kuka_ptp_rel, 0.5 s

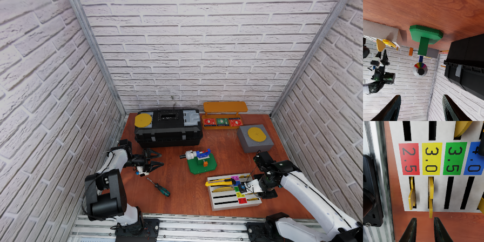R joints 15 64 46 -73 0 -83, 148 -267 104, -3 -1 -100, 99 13 -3, 21. L joints 15 88 53 -56 67 -99, 276 217 158, 23 -89 -39, 93 32 -18, 54. Camera -91 82 894, 65 3 -76, 3 -100 -2

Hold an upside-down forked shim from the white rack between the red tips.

R: PTP_REL {A1 -0.30, A2 0.55, A3 -3.15, A4 3.92, A5 -0.02, A6 -0.28}
R: GRIP(21.8)
L: GRIP(55.1)
